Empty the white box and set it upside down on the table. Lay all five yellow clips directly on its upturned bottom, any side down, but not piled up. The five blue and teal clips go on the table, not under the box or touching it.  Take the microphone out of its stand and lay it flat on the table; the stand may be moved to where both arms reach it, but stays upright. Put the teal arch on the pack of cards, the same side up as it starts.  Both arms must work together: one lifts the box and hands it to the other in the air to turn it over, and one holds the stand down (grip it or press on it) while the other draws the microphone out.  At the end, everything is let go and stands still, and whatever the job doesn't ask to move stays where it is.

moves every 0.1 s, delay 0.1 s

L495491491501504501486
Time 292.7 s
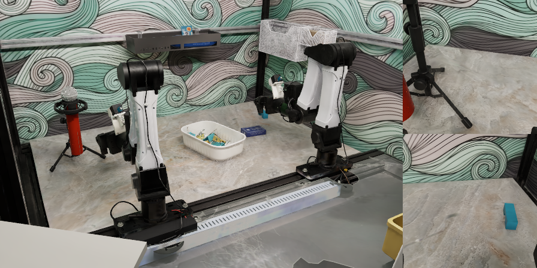C523 R567613606464508593593499536094 L426620527437514576577495564094

L490482481501507502486
L483465468503513504493
L483453465504520505500
L483452468501527505500
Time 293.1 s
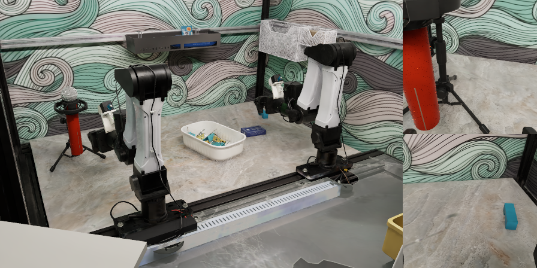C523 R567613606464508593593499536094 L421614521437511577577495564081

L487459476497533503500
L488460489496537500500
L490457495497538500500
L496461499499534500500
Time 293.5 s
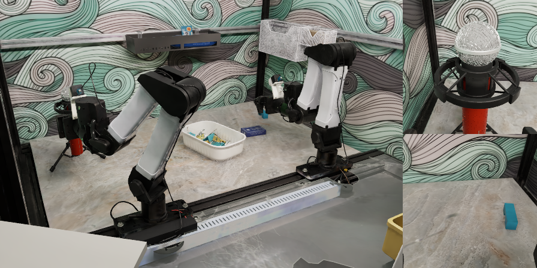C523 R567613606464508593593499536094 L405593506450501587587499550081

L499467498500530500500
L506481501500522500500
L509490501500514500500
L510495503500509500500
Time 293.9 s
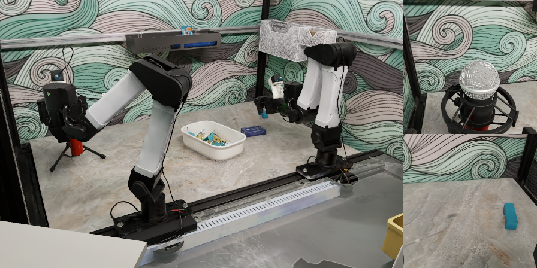C523 R567613606464508593593499536094 L402584504471500596596499529081

L506495501500505500500
L503495501
L501494500
L500494500
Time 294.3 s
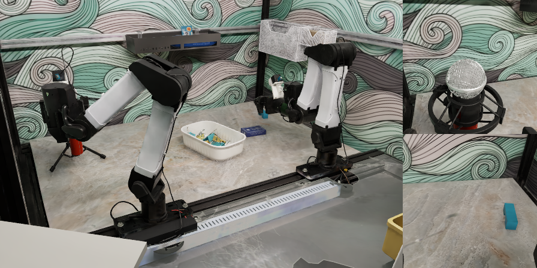C523 R567613606464508593593499536094 L404584505477501597597498523081

L499494500
L499496499
L499498499
hold
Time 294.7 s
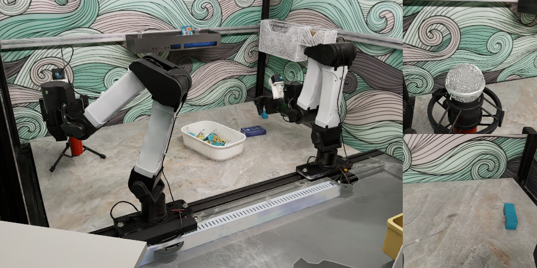C523 R567613606464508593593499536094 L404583505478501597597499522081

hold
hold
R487497492496497503460 L495500513
R474494483492494506460 L490502527
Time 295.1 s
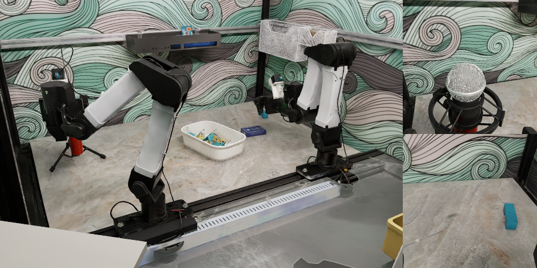C523 R567613606464508593593499536094 L404583505478501597597499522081

R452488469485490512462 L485503542500499501500
R439486461479488516483 L482504550
R431489457472487518491 L482502544501496502500
R430496455467488518500 L482499536502495503500
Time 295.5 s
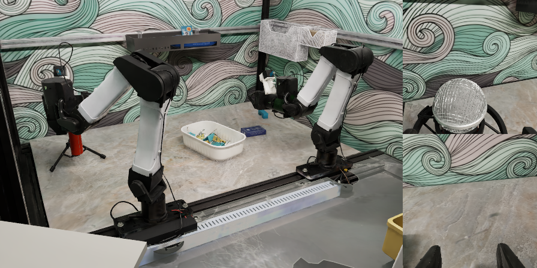C523 R550606594448511585585515550039 L402584518482502598598497518081

R431502452465488516500 L486498520502494503500
R431503450465489516500 L490498509501495503500
R431500449466489517500 L494498503501496502500
R429498449466489518500 L496498502501498502500
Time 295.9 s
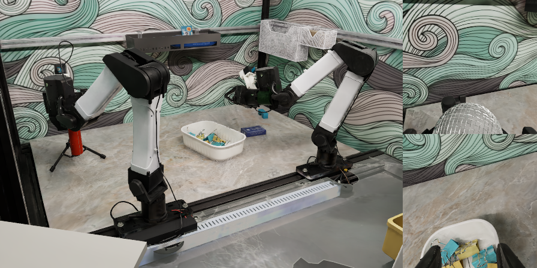C523 R525602577430524567569545557039 L398584524479501598598498521081

R428495447466488520500 L497498502
R426491446467487521500 L498498503
R424487443467485523500 L498499503501499502460
R422483442467484524500 L499501502500499501460
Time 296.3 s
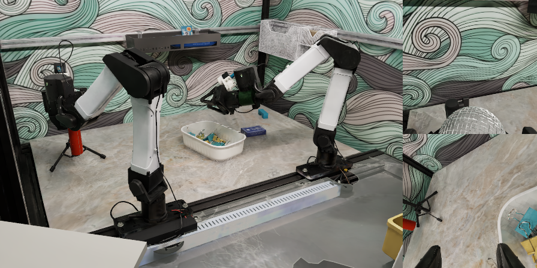C523 R501603560417530547552571547039 L398583525478500597597499522071

R421477440467483526500 L499502501500500500468
R419472439468483528500 L499502500500499500483
R419469438468482528500 L499502500500499500483
R419468438468482528500 L499502500500499500483
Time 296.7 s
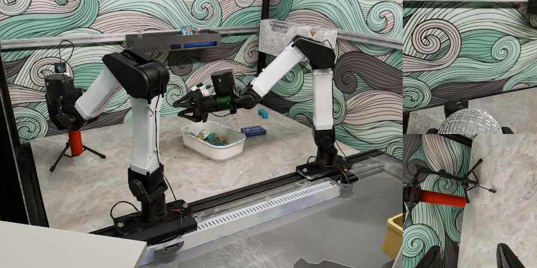C523 R477602541406524524530591528039 L398583525478500597597500522048

R422469447472484525500 L506498500
R425470456477487522500 L512494500
R439475472485491515500 L523495499
R451480485491495510500 L533496498
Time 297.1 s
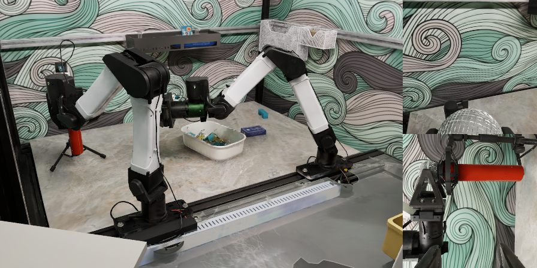C523 R454599527401509507509599508039 L398583525477500597597500523048

R472486493495497506500 L540495496
R486493495497498502500 L543495497
R495501496 L539500497
R496503496 L535504496
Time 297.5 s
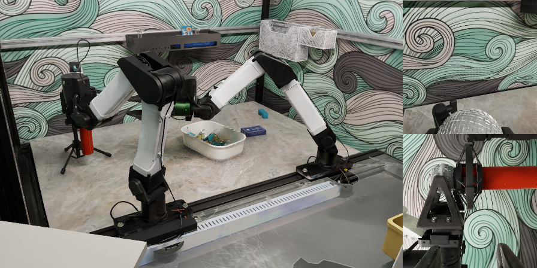C523 R442593524400500504500600501039 L409583526475501597597500525048

R496502496 L523503496
R496501496 L516502497
R496500496 L511502499500503498490
R497500497 L511502499500504498490
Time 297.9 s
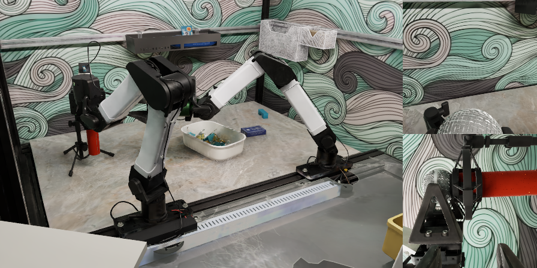C523 R442594524400501503501600500039 L413583525473500596596501527048

R499501497 L511502499500504498490
R500500498 L511502499500504498490
L510502499500504498490
L509502500500504498490
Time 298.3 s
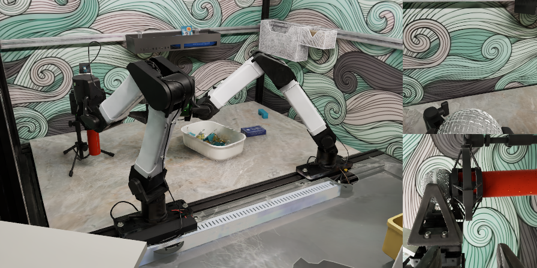C523 R441594524400501502501600500039 L414583525473500596596501527048

L507502501500504498490
L505502501500503498490
L504502501500502498490
L503502501
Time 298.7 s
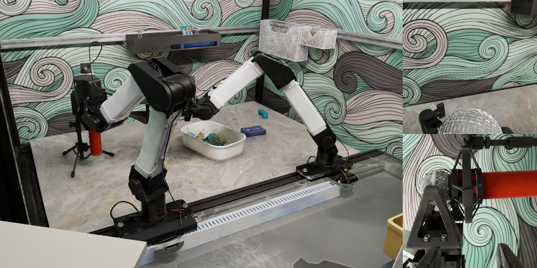C523 R441594523400501502501600500039 L415583525475500597597501525048

L503502501
L502502501
L502502501
L501502501
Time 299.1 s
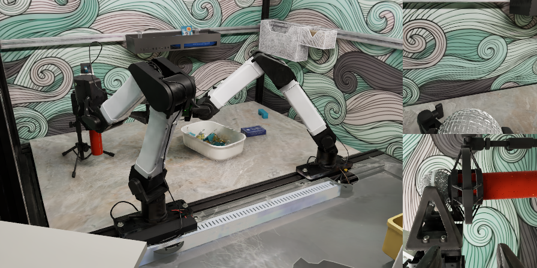C523 R441594523400501502501600500039 L415583525475499597597501525048

L501502501
L501502500
hold
L501502500
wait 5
R489503501
R479507501
R472506502
R472505502
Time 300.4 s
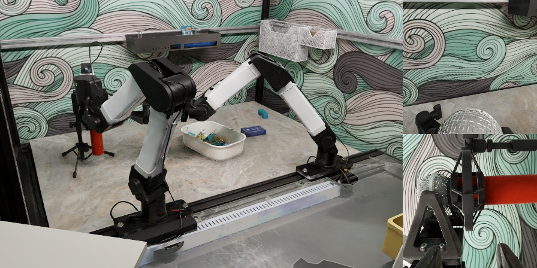C523 R437595523400500502500600500039 L416583525476499597597500524048

R475502502
R477499502
R482497503
R486497503
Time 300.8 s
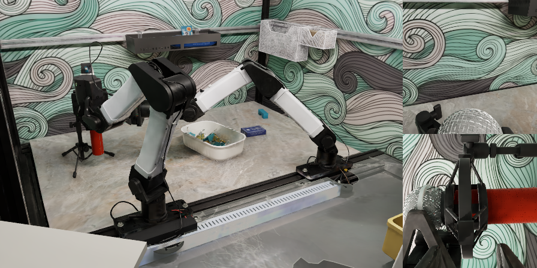C523 R429594524400499502499600500039 L416583525476499597597500524048

R492500502
R496502503
R498504502
R498504502
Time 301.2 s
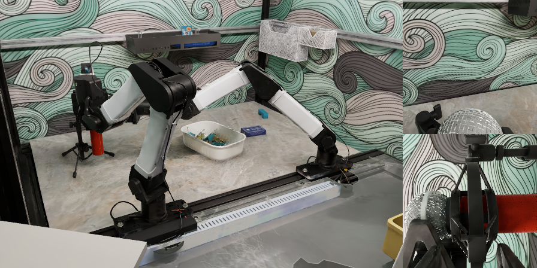C523 R427593524400499502499600500039 L416583525476499597597500524048

R499503502500501499495
R499502502500501500495
R499501502500501500491
R499500502500501500491
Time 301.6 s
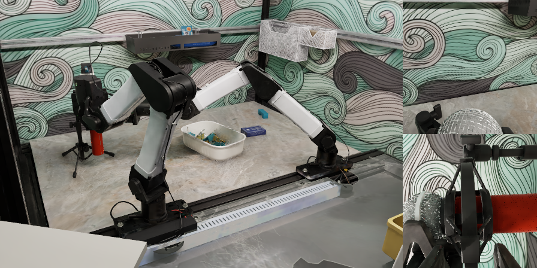C523 R426594524400501502501600500033 L416583525476499597597500524048

R499499502500501500491
R500498501500500500491
R500499501500500500491
R500500501500500500491
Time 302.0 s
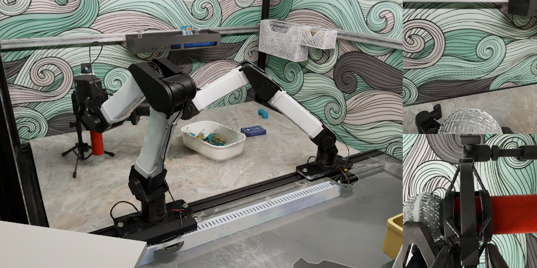C523 R426594524400501502501600500022 L416583525476499597597500524048

R500500501500500500491
R500500501500500500495
R500500501500500500495
R500500500500500500495
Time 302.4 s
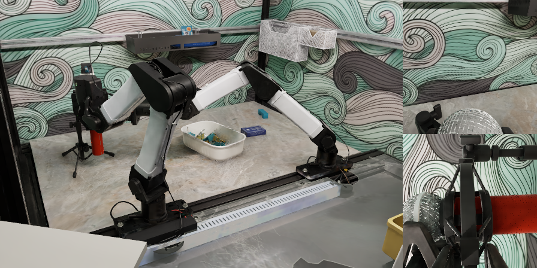C523 R426594524400501502501600500021 L416583525476499597597500524048

R500500500500500500506
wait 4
R500508501 L500499500501500500490
R500516501 L500498499502500501490
R500522500 L500490498504500501490
R500528500 L501483497505501501490
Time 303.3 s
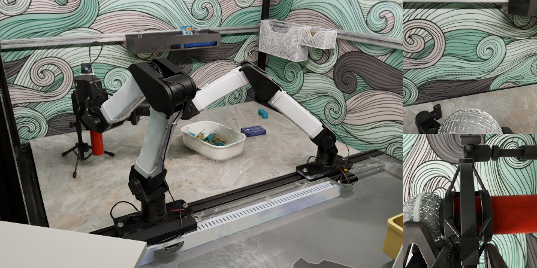C523 R426594524400500502500600500021 L416583525475499597597500525048

R500527500 L502469496505501502490
R501527500 L504456495505501502490
R501523500500500496500 L505437495505502503490
R501519501500501495500 L507419495506502505490
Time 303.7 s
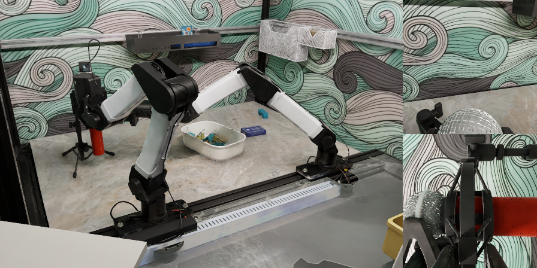C523 R426593523400496501496600500021 L415583524474501597597497526048

R501517502500501493500 L509400496507503507490
R501514502500501492500 L509395496506503509490
R501511502500501492500 L510401497504503507490
R501507501501501492500 L510406497502503505490
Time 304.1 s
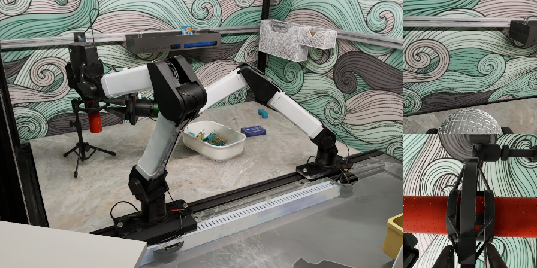C523 R426592523400493501493600499020 L415559523474501597596496526048

R501508501501501492500 L509411496503502505490
R501508501501500492500 L508418496502502503490
R502509501501500493500 L499437487497496500490
R502509501501500493500 L489449477493490498490
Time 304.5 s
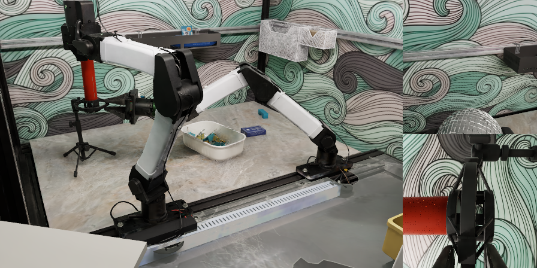C523 R426592523400494501494600499020 L416534523476501597597498524048

R502509501501501493500 L470481457483477495490
R502509501501501493500 L450509440473465495490
R502508502501501494500 L447548441466466492490
R502508504500502495506 L451574448463472491490
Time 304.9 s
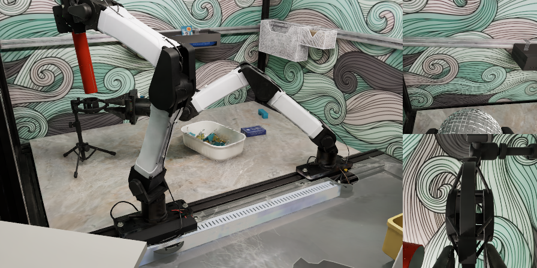C523 R426592522400497500497600499020 L412528513464519591592490539048

R502507505500502497500 L460590457463481490490
R501507505 L464590461464486492490
R501507505 L466588463465490493490
R501506504 L465583464466492495490
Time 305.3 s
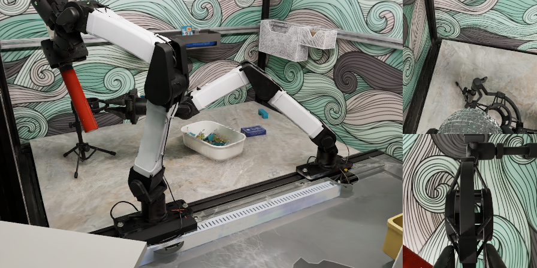C523 R426592522400499500499600500019 L405554503460554574582485555048

R501506505 L466582467466494496490
R500505504 L467582470467495496490
R500505504 L470583475467498496490
R499505504 L472584480468500496490
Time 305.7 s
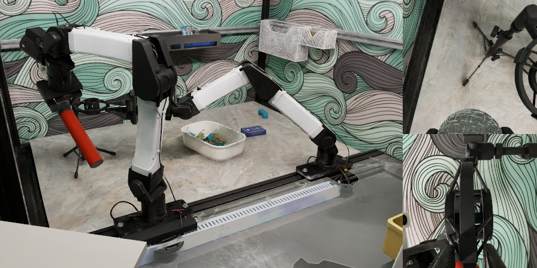C523 R426592522400500500500600500019 L402588495475584548575485564048

R499505504 L474582485469502496490
R499505504 L474579488471503496490
R499505504 L471564489476503499490
R499505504 L470553490480503502490
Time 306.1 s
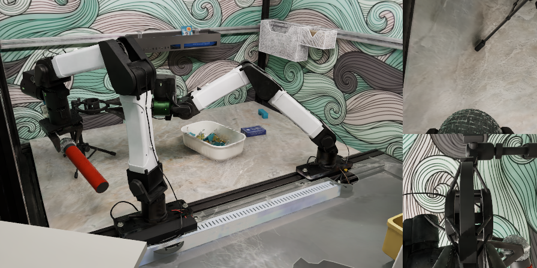C523 R426592522400500500500600500019 L403617492497598522574488566048

R499504504 L472529491487502507490
R499504504 L473511492492502510490
R499505504 L475500493495502511490
R499505504 L475497494496502511490
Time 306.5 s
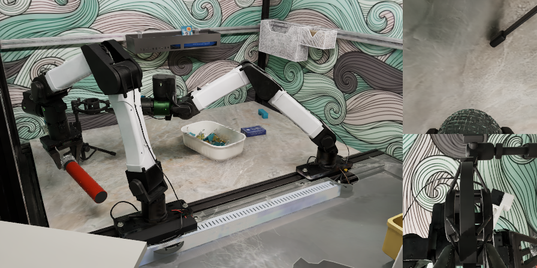C523 R426592522400500500500600500019 L402628491503599511574491567048

R499504504 L476497494496502511490
R499505504 L476497494496502510490
R499504504 L479497495497503509490
R499504504 L484497497498503507490
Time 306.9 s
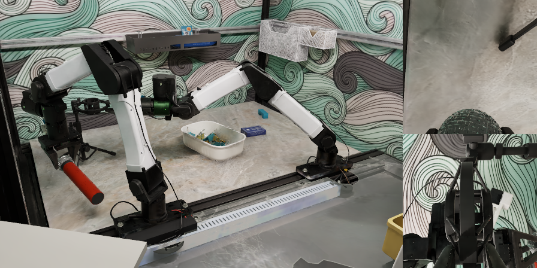C523 R426592522400500500500600500019 L399628491498600509574495567048

R499504504 L489497498498502505490
R499505504 L493498499
R499505504 L497499499
R499504504
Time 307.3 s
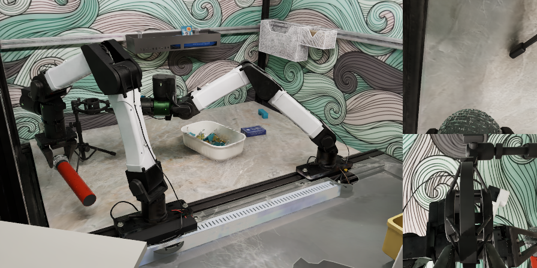C523 R426592522400500500500600500019 L396627491493599508576500565048

R499504504
R499505504
R503505500
R507505496
R507504497
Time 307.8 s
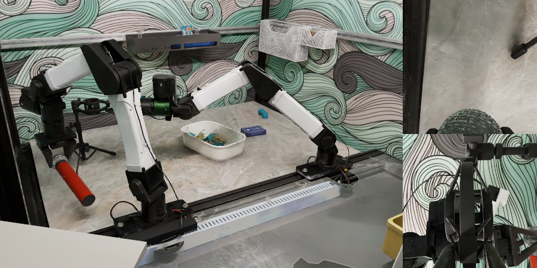C523 R427593522400499501499600500019 L396627491493599508576501565048

R504502497
R501501495
R500500495
R500500495500499500506
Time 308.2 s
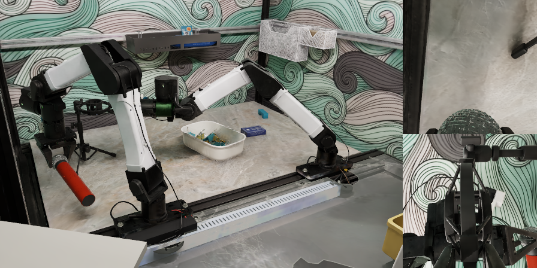C523 R428594522400500503500600500019 L396627491493599508576501565048

R500500495
R500500494
R500500495
R500500495
R500500495
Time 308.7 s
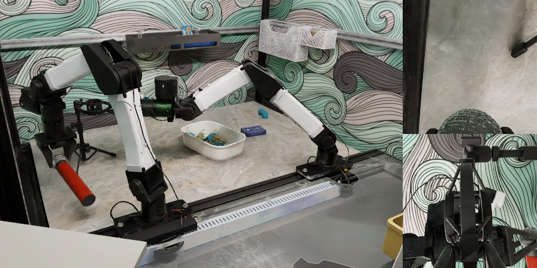C523 R428594522400500503500600500019 L396627490493600507576500565048

R500500495
R500498497500499500540 L501516499499500498490
R500496498500499500540 L501532499497500496490
R500491497500498502535 L502548499495500495490
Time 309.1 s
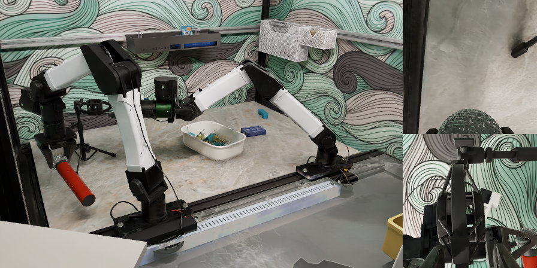C523 R428597523400504504504600500046 L396629490494600507576500565048

R499479496500497506513 L503556498495500495490
R499476495500497508507 L501547500497500498490
R498473495500497509500 L498535502
R509471494500497509500 L496518504
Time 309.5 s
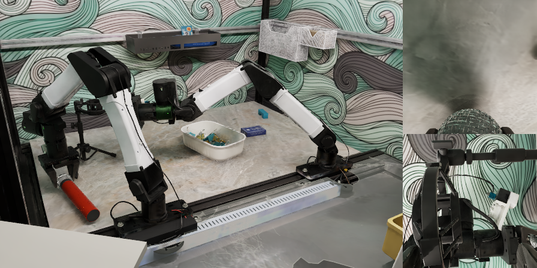C523 R429600523400509505509600500069 L398643489502600502576498565048

R519469495500497509500 L497510504
R534467495501497508500 L497510504
R542460496501497509500 L497509504
R552455505509494504500 L497509504501500503529
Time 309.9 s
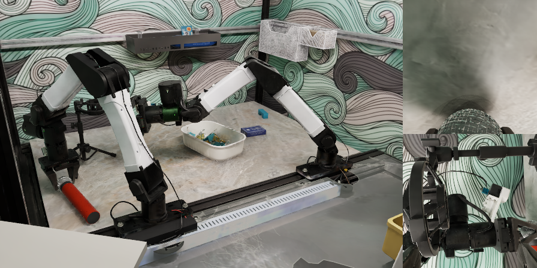C523 R436604523401514505514599500069 L398645489502600501576498565048

R559449514516490500500 L497509504501500503529
R566453526524486493500 L498509504501500502521
R569463534530483486500 L500505502
R570484532533481479500 L505486498501501500500
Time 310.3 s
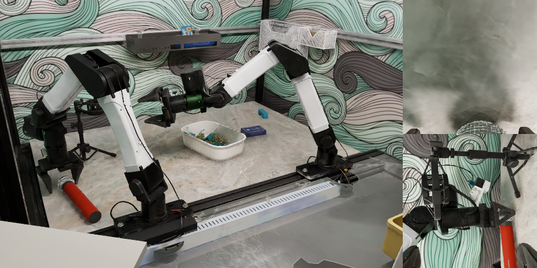C523 R456597531403524503524596515069 L396648489499600502576499565075

R571504526534479473500 L511467495501502501500
R572521523535477468500 L520444491502504501500
R574528522535477466500 L527424489503506503500
R576528524535477465500 L551428484504507503500
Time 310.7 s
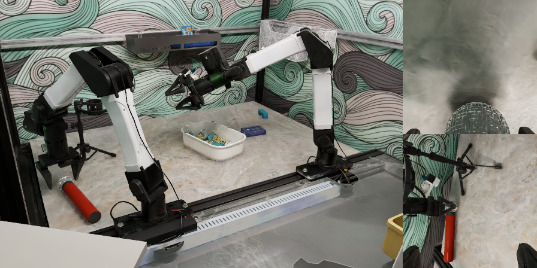C523 R479597545413550503545575548069 L398640488497600503576500565075

R577524528535477465500 L572442480504508501500
R576520530535478467500 L593463474503508499500
R575517533535479468500 L602476471502508497500
R563510529532481474500 L587482480503507498491
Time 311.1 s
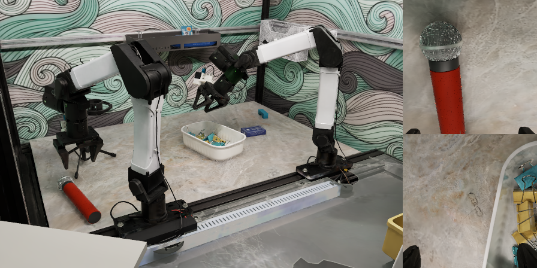C523 R500606554435575508556541572069 L414624483491599508580503560075

R554508526527483478500 L571482491504505498491
R531502516518488487500 L557484501503504498494
R512495509511492495500 L553487504503502497500
R499490504506495501500 L544490506502500497500
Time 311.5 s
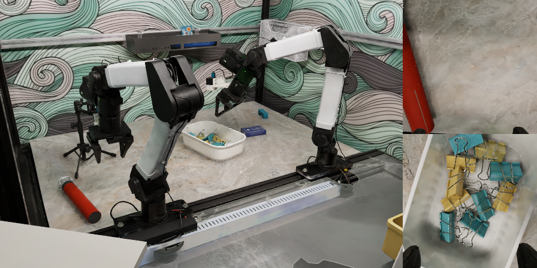C523 R520613562457588521549503587069 L439618481490599513586502551067

R494488503504497504500 L534491507501498498500
R492487502503498505500 L519494503500496498500
R491487501502499506500 L509495500500495499500
R491487501502499506500 L501494497500495500500
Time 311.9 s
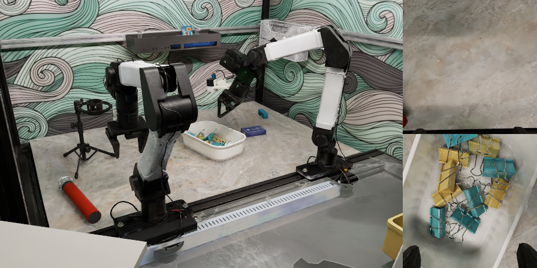C523 R522613563459588523546499589069 L450616485493599515588499548067

R492488502501500506500 L501494497
R492491502501500505500 L501494497
R494494501500500503500 L501494497
R495496501 L500494498
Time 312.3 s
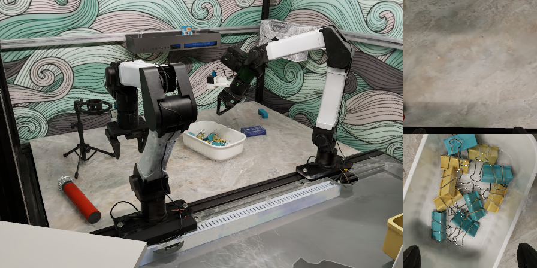C523 R521611564456586524546499589069 L450616484493599514586499551067

R497497500 L500494500
R497497500 L500495500
R498499500 L500498500
hold
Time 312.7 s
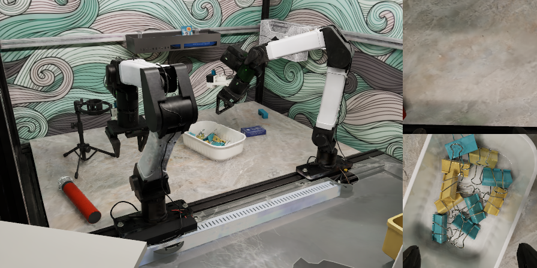C523 R520610564455586524546499589069 L450615484492599514586500551067

hold
hold
hold
R495511503492505501465
R489520506483511502465
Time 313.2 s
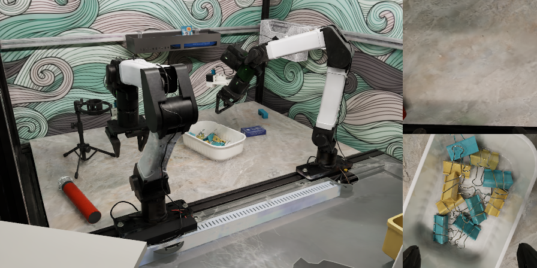C523 R519610564454586524546500589062 L450615484492599514586500551067

R480535510470519504480
R475546513461524505500
R475544510461524506500
R477536505464522506500
